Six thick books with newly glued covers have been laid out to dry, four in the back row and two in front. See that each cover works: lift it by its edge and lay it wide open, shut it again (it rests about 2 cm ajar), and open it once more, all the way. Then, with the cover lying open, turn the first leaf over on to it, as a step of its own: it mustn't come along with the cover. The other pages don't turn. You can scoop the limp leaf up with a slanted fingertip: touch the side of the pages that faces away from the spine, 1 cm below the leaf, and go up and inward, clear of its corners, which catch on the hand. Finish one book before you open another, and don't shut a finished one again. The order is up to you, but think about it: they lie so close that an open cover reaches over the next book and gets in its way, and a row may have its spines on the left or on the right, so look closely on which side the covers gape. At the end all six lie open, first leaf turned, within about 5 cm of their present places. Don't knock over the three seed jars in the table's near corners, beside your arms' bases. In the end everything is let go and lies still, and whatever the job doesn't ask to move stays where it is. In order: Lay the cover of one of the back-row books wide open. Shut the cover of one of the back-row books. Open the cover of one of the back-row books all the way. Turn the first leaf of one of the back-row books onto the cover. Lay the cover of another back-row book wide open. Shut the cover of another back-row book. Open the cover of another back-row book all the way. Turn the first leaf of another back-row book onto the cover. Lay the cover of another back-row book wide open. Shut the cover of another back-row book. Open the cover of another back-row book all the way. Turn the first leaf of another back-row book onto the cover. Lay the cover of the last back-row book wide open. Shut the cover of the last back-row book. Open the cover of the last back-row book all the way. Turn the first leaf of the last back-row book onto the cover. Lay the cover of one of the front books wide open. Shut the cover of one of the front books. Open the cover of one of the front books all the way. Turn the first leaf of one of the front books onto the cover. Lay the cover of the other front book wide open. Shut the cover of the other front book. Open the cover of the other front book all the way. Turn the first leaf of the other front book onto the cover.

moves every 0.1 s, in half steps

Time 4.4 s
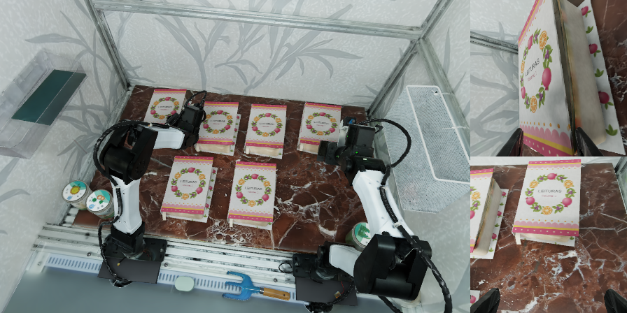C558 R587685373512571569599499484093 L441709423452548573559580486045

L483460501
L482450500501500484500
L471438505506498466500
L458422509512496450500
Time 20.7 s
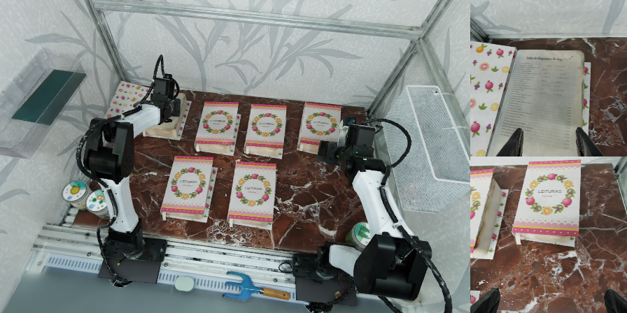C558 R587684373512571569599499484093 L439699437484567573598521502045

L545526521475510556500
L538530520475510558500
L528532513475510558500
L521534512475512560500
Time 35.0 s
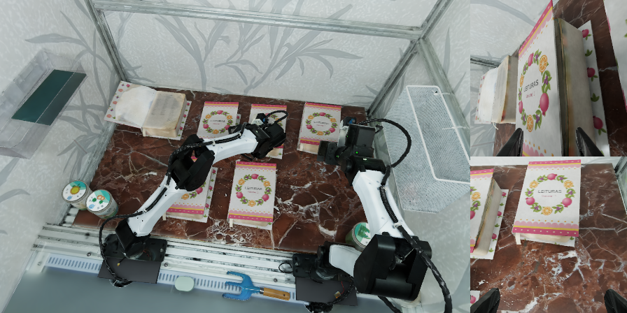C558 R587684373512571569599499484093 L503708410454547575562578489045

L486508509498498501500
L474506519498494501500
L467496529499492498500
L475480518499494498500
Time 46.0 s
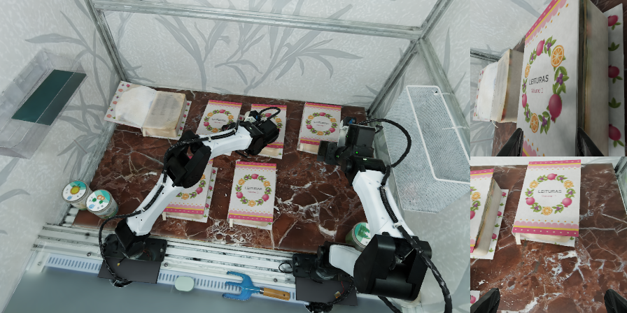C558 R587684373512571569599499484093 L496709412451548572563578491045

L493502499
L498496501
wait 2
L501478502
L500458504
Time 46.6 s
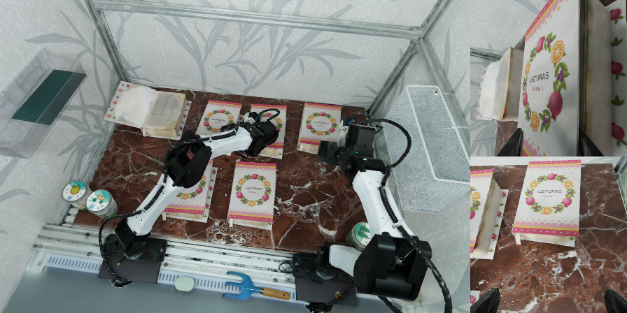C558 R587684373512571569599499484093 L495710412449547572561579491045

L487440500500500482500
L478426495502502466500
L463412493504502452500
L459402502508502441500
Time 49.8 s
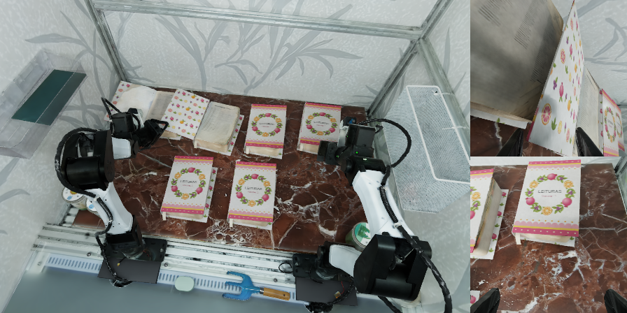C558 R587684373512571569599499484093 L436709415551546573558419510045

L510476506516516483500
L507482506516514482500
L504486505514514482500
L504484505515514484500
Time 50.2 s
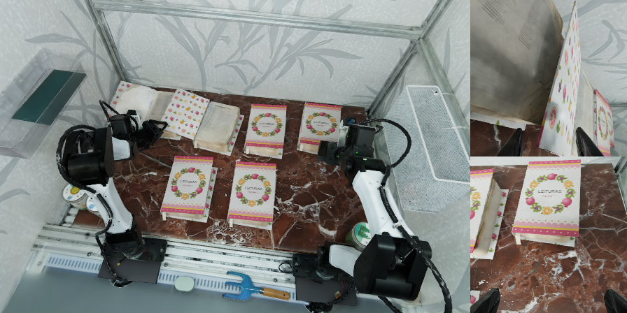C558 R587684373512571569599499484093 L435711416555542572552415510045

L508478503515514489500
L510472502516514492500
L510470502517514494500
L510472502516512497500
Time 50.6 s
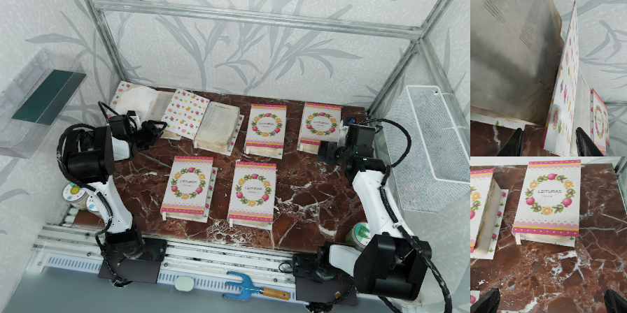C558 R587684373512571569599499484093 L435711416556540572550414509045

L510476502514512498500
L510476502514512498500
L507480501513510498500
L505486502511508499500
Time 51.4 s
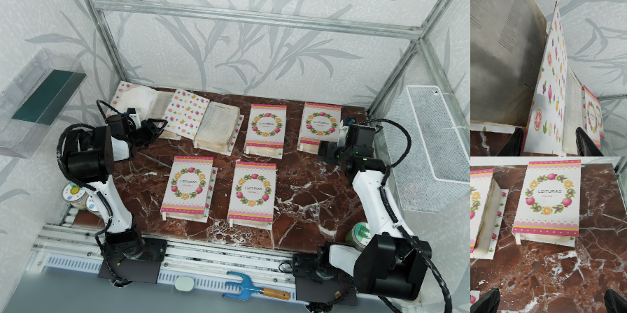C558 R587684373512571569599499484093 L436707416561534572548413501045

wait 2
L493484472
L489466443
L502442444502502513500
L518418463507506523500
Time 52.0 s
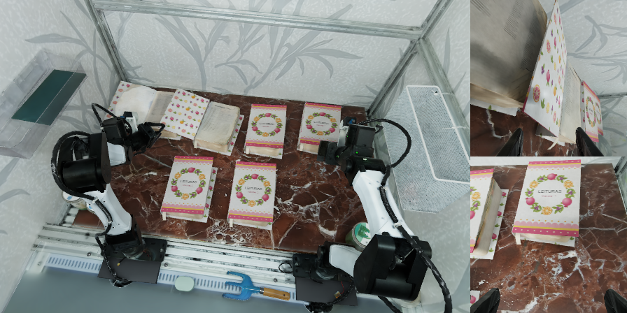C558 R587684373512571569599499484093 L435703410559536572551414501045

L540428481506508537500
L552452484502506546500
L561482489498504552500
L559498490498502556500
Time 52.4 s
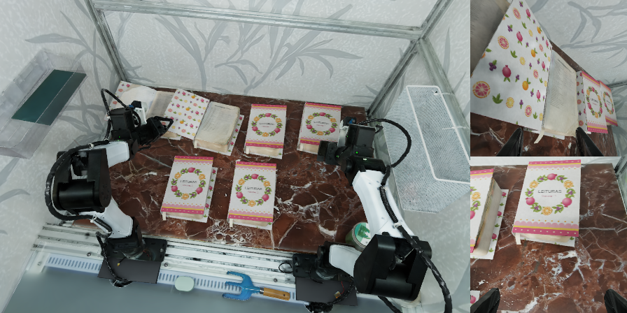C558 R587684373512571569599499484093 L445695408557544570567426493045

L556504496500500557500
L555502500503498558500
L554490508507498557500
L552480513509498556500
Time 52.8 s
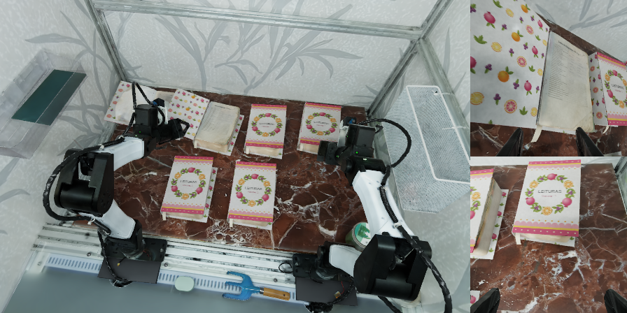C558 R587684373512571569599499484093 L459697407548557567583446488045

L550480516510496553500
L549490515507496552500
L548506513502494552500
L548512513503494554500
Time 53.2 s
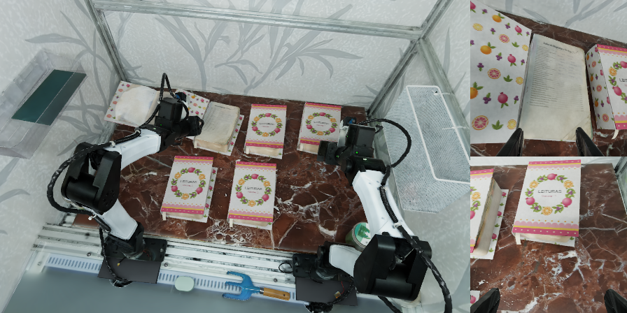C558 R587684373512571569599499484093 L471695409537563568592467481045

L549510515503494554500
L548506517505496553500
L548506517505496553500
L545508516506496555500
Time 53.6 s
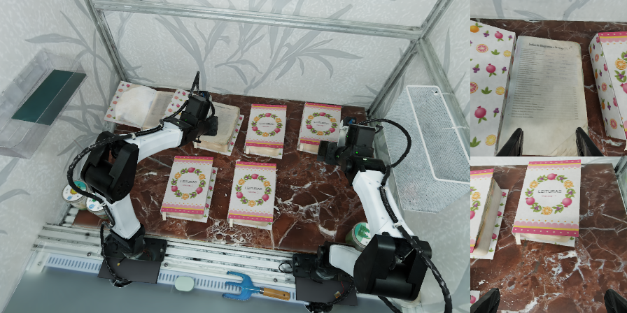C558 R587684373512571569599499484093 L483696411524568569597490477045

L544512514507496557500
L544514514508498558500
L542516513508498560500
L540518514508498560500
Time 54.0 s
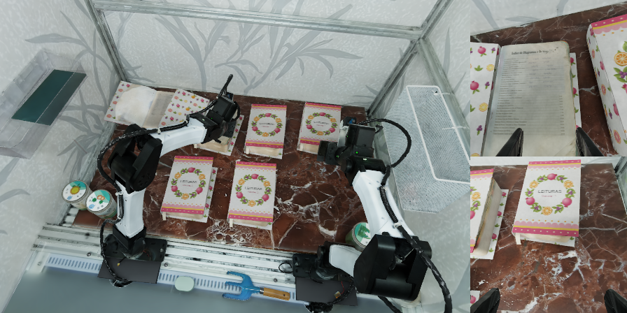C558 R587684373512571569599499484093 L495700414509570571595514473045

L535520512508498563500
L529522511508500565500
L519524508508500565500
L513524505509500566500
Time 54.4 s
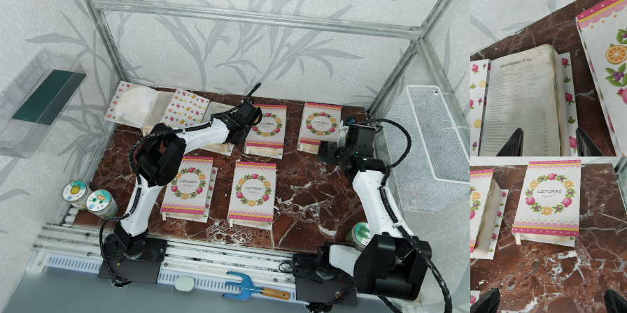C558 R587684373512571569599499484093 L504705417494568574587540470045

L496528502506498550500
L483528497505496535500
L476526496503494521500
L479522497504494514500
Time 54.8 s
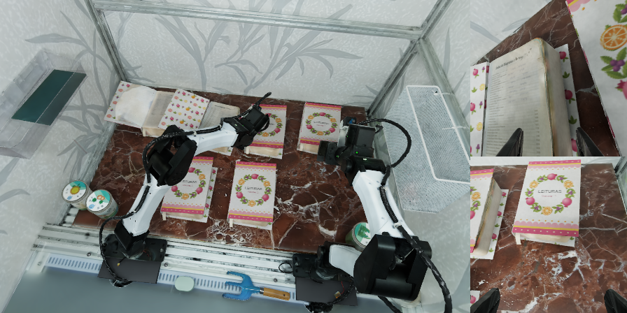C558 R587684373512571569599499484093 L505710417486565574579552469045

L483522497504494509500
L480520500502492510500
L477516502502492510500
L474512506502490510500
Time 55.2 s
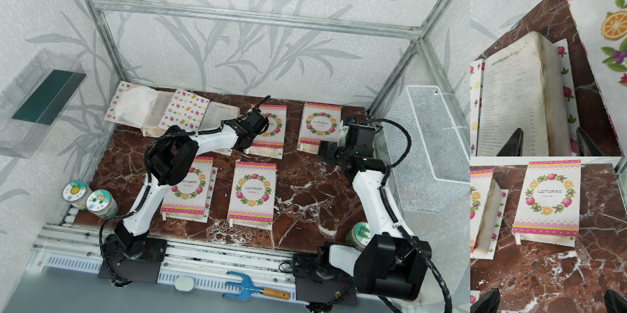C558 R587684373512571569599499484093 L505713417485565574579553469045

L470508507502490508500
L467510509502490508500
L470508507502490508500
L475508503502492508500
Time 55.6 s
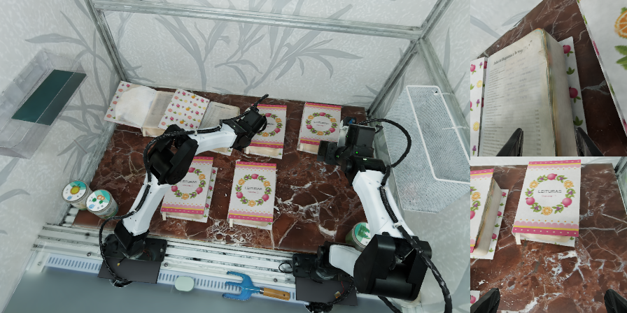C558 R587684373512571569599499484093 L503713418484565574579553470045

L482508500502492508500
L483508497502494508500
L481508498502492508500
L482506500502492508500
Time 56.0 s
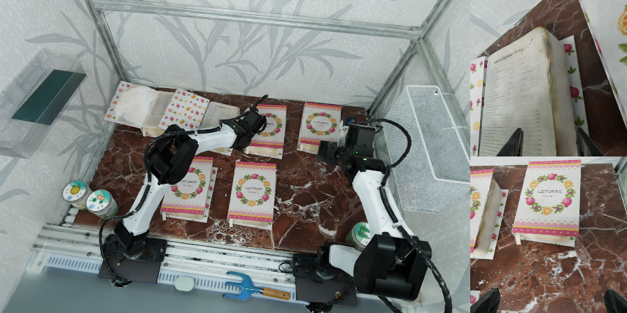C558 R587684373512571569599499484093 L502713418483565574579554471045

L484504499502494508500
L488504497500496504500
L493500499
L496500497
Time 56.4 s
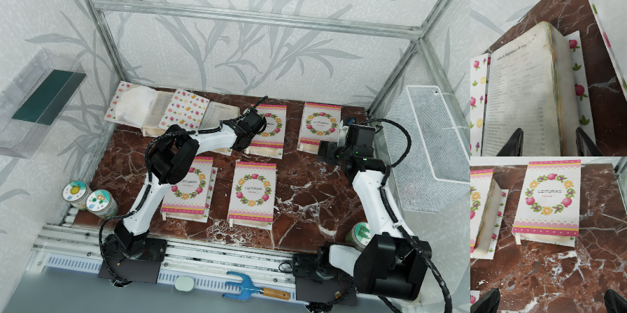C558 R587684373512571569599499484093 L501714418480564574578557472045

hold
hold
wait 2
L486500509500496500500
L473502517500494500500
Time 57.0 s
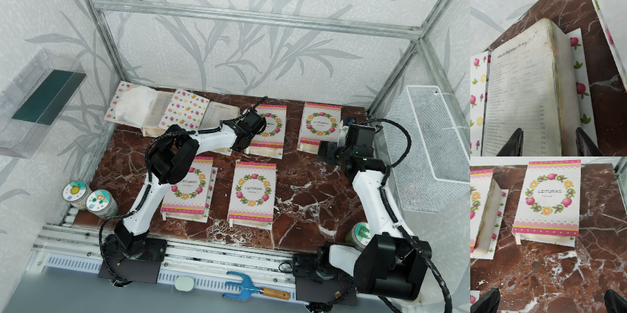C558 R587684373512571569599499484093 L500714418479564574578557473045

L473482517500492500500
L481460516500494500500
L482440513
L476424516
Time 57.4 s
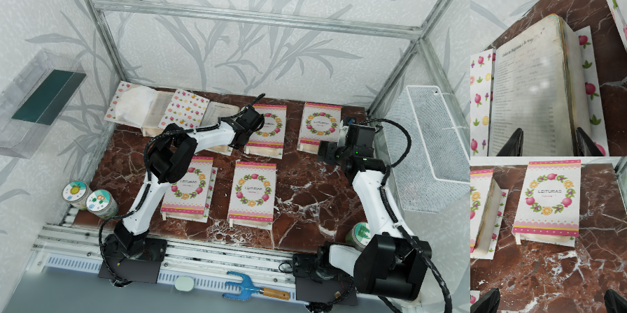C558 R587684373512571569599499484093 L497713419477566572578557473045

L466412516
L456396519504496498500
L443378525505496497500
L438370527505498496500
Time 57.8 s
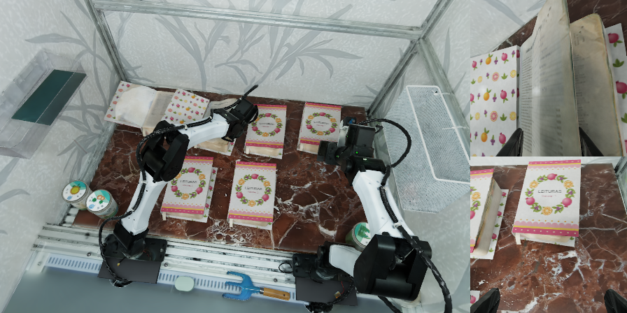C558 R587684373512571569599499484093 L489705422472566570578558476045

L430376529505500496500
L421386530503500496500
L421408529500502496500
L420424527498502496500
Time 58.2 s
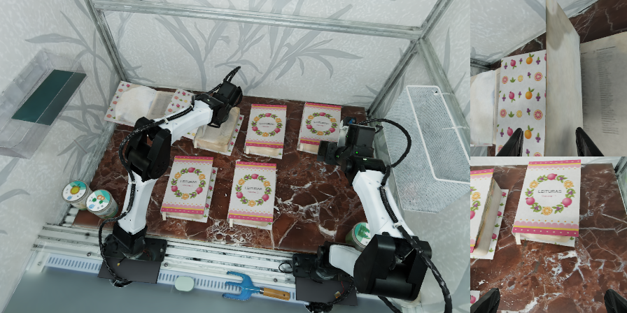C558 R587684373512571569599499484093 L475693427469566569579558480045

L441438521
L449450518498506496500
L454460515500506496500
L453466513500506496500
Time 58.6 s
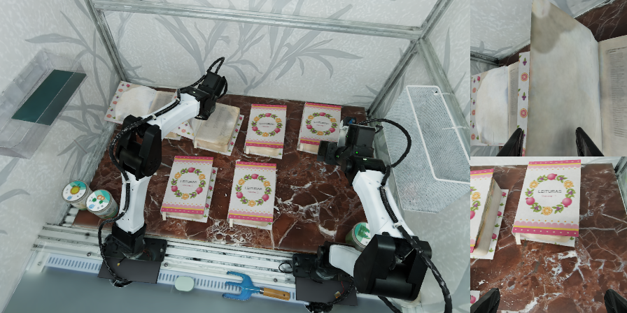C558 R587684373512571569599499484093 L463691430467568566579558480045

L465466510503506496500
L477458513506506493500
L488454512507508492500
L489450514507508492500
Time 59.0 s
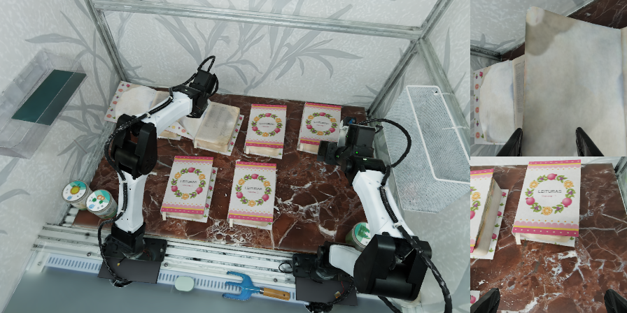C558 R587684373512571569599499484093 L457691431465569563578559479045

L489450514507506492500
L491450513510506493500
L494448512510506493500
L496448511510506493500
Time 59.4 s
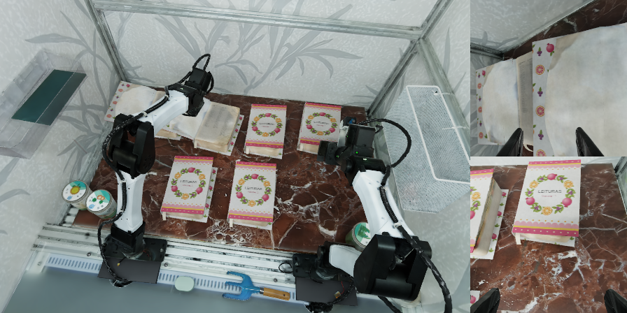C558 R587684373512571569599499484093 L453691432465570562578559479045

L494446512509506491500
L497448512509506491500
L502448510512506492500
L509446509512508492500
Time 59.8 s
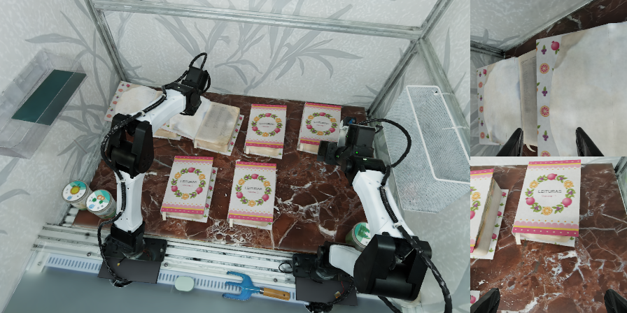C558 R587684373512571569599499484093 L451691433464570562578558479045

L512446507512508492500
L512448507512508492500
L512448507512506492500
L511454508512504492500
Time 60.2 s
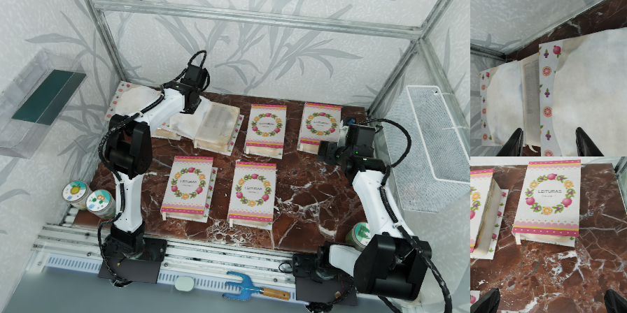C558 R587684373512571569599499484093 L452688433467569564579558479045

L508468507508504494500
L507484506505502496500
L504496505
hold
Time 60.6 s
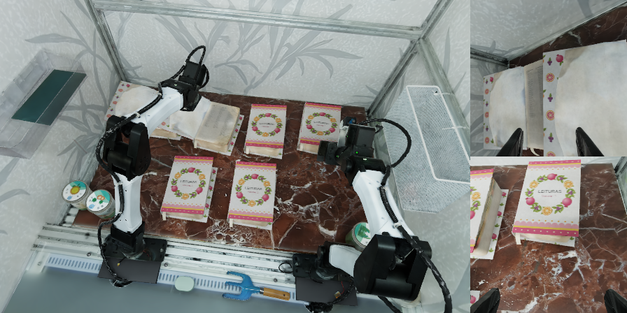C558 R587684373512571569599499484093 L453684434469568567580556480045

hold
L498506501
L499508498
L499508498
L497508499
L499508498
L499508498
L499506498
R500500500500500500460 L492488484498496496500
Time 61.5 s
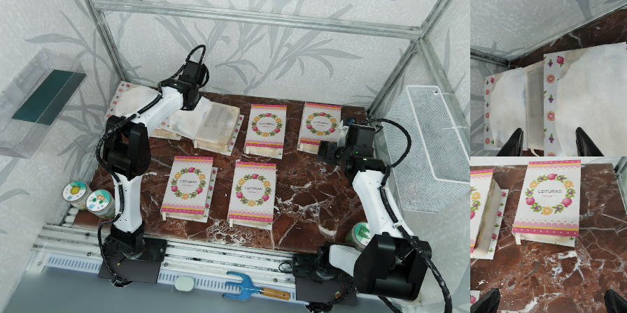C558 R587684373512571569599499484083 L453684434469568567580556480045

R500500500500500500460 L485468467500494491500
R485498516502502514470 L476458449499492485500
R472498529507502530489 L466448437502490481500
R455498545512504543495 L460460428501488479500
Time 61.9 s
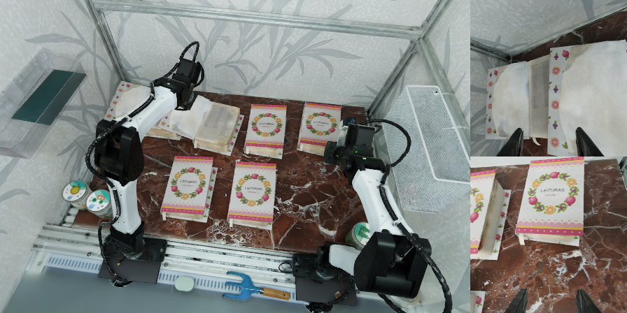C558 R586686374508572569598506483044 L450677428471569567584551484045

R446496559515506550500 L456484426499488478500
R441494568518506551500 L455504424496490478500
R437492572520506552500 L456512426496490478500
R437492572522506551500 L457508432500490476500
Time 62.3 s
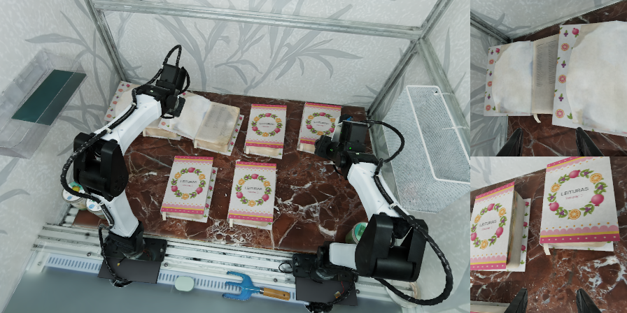C558 R578688382494568573594529481044 L441677416474572564590543488045

R437496572521506550500 L459502437504490476500
R439506567519506549500 L460502439504490476500
R439518562516506548500 L461502441504490476500
R439526558513506547500 L460506444504492476500
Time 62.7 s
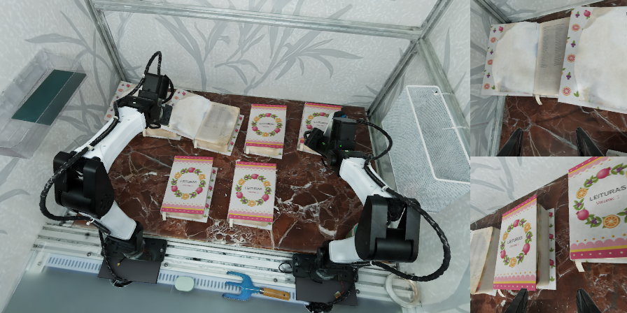C558 R569690391482560578584550481044 L433677406478574563594533495045

R440526555515506546500 L460508444504492476500
R442526554517506545500 L459512442504492476500
R442526551518506547500 L462512443504492476500
R443528549520506546500 L463518445504494476500
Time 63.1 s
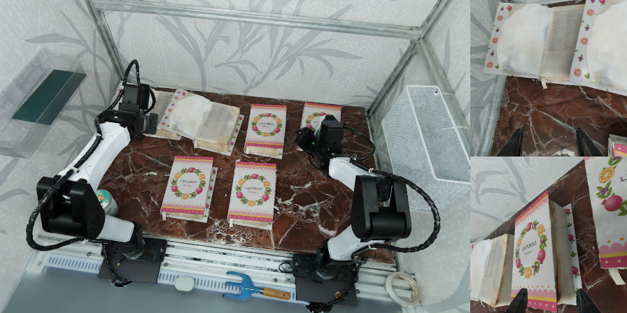C558 R561698398473553581571567480044 L424678396482575563597523501045

R444530546520506546500 L465522446502494477500
R464530532517504532500 L470528450502496477500
R482524522515502522500 L479528459501496478500
R495518513512502512500 L485526467502498481500
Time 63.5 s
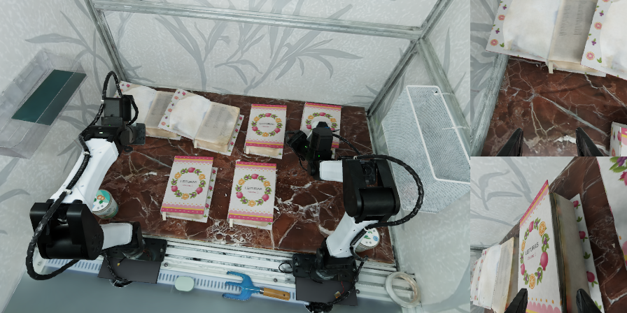C558 R556705402468545583560578482044 L417681387486576563599513507045

R497508508510500506500 L496518482502500486500
R490508502506498504500 L498516486503500488500
R486508498 L498514487503500488500
R484512494501496502500 L495516485501500488500
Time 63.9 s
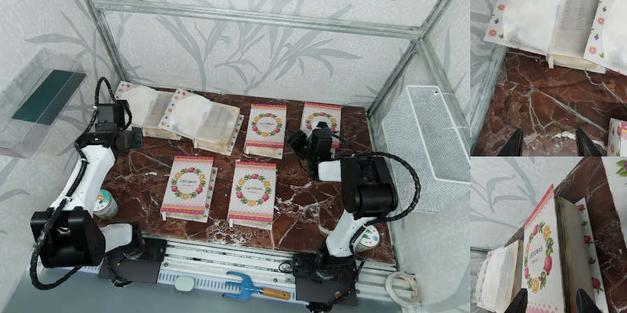C558 R556704403467541585559579485044 L415684384489577563599507509045

R485518492 L495514485502500490500
R483520492 L496512486502500490500
R483520492496496502500 L498514486503500492500
R483520492496496502500 L498514487501500493500
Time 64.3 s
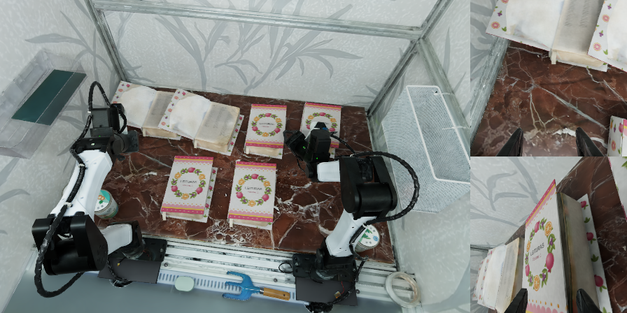C558 R554705403466541585559579485044 L414685382490577564599504511045

R487520491 L499512489501500493500
R488518493 L502510495
R490518494 L503508496
R493518494 L505508497
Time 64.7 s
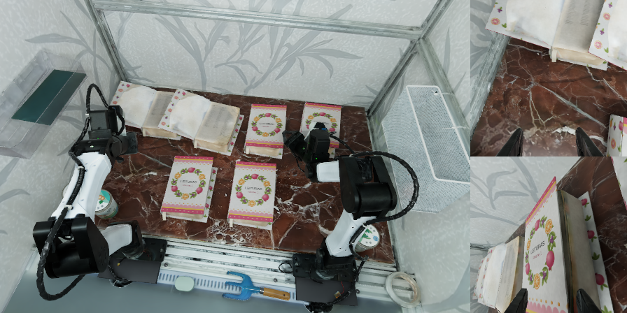C558 R554705403466541584559579485044 L413685381491577564599502511045

R493518494 L504506500
R493516494 L504506498
R493514494 L504506498
R495506498 L504506498
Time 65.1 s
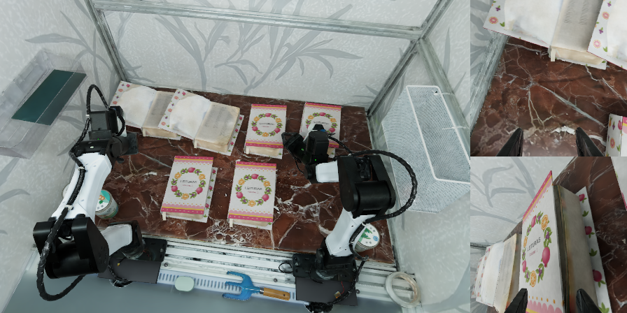C558 R553707402465542584559579485044 L414686381492577564599501511045

hold
hold
hold
hold
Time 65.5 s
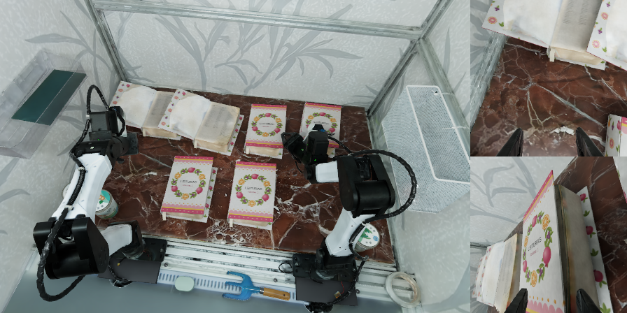C558 R553707402465542584559580485044 L414686381492576564599501511045

hold
R493506494497498499500
R485510492497496499500
R470510488497492499500
R458508487497488499500
R469482490500490500500
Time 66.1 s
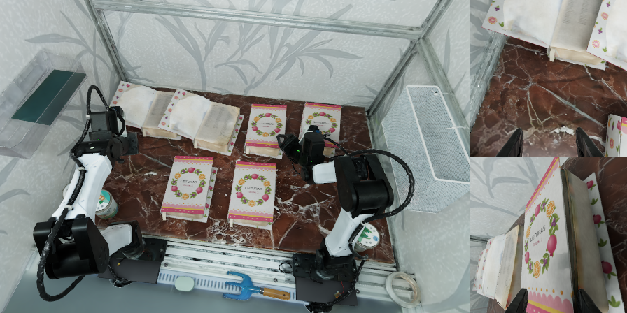C558 R547708400461543582559579487044 L414686381492576564599501511045

R482460491500492500500
R483450497499494483500
R472436502503494468500
R460428508506494453500
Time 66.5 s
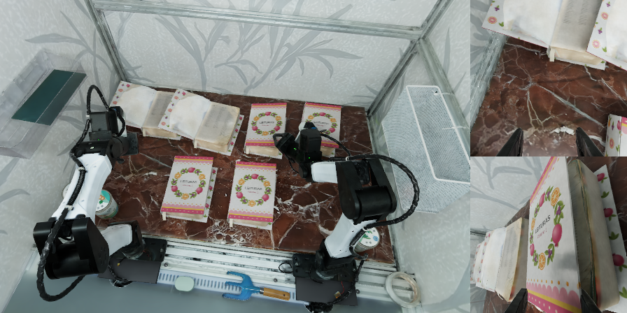C558 R543704399461547579565575488044 L414686381492576564599501511045

R457430507508494446500
R461438505506498442500
R465444505505500440500
R467450505507502439500
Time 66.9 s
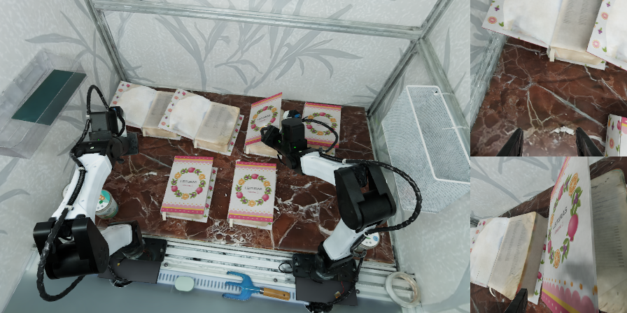C558 R532696401469553579582557495044 L414686381492576564599501511045

R467452505509502438500
R469460506509500438500
R471468509509500438500
R475482512508498437500
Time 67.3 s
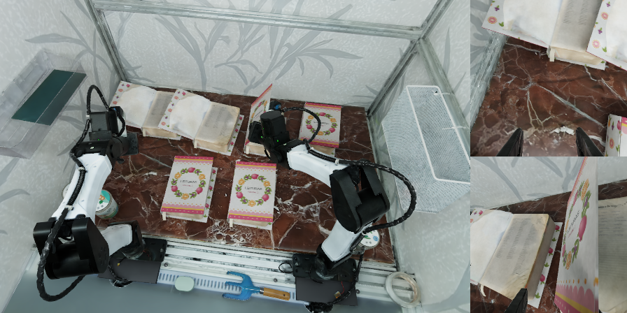C558 R522690401479554581594534502044 L414686381492576564599501511045

R476490511508498437500
R476494511506494438500
R477494513506492438500
R476494516504488438500
